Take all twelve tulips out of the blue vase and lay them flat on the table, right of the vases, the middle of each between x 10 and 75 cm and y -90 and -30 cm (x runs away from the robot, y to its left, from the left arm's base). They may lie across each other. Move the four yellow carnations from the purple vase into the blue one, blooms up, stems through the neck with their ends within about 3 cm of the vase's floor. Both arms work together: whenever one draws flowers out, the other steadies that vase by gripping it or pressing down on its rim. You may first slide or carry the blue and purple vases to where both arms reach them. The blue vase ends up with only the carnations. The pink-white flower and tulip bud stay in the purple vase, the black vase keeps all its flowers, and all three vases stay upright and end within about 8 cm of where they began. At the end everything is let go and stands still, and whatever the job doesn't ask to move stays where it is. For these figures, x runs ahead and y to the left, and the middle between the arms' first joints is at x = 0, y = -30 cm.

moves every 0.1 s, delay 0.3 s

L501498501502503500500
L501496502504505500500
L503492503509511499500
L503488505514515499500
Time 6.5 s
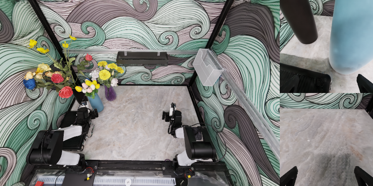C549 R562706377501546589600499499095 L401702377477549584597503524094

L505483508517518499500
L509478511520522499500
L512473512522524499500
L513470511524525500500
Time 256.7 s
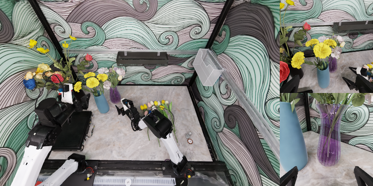C549 R464693390438503579578498562093 L422622353516517597599500484091

R508475501504502505500
R506483501503502504500
R503494501
R501503500
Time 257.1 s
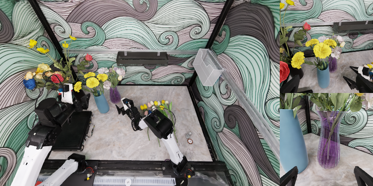C549 R465689389438499578578498562093 L422622353516517597599500484091

R501506500
R500506500
R500505500
R499504500
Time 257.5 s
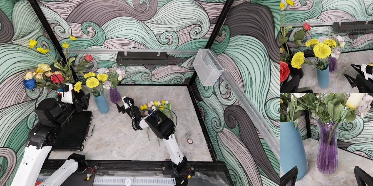C549 R466685390439495579579499561093 L422622353516517597599500484091

R499504500
R499504500
R499504500
R499504500
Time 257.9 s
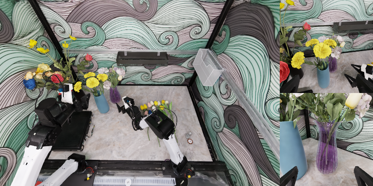C549 R466685390439495579580499561093 L422622353516517597599500484091

R499504500
R499503500
R499503500
R499503500
R499503501
R500503501
R500503501
R499502500
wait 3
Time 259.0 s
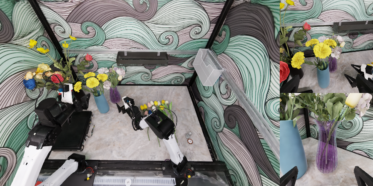C549 R466685390439496579580499561093 L422622353516517597599500484091

done
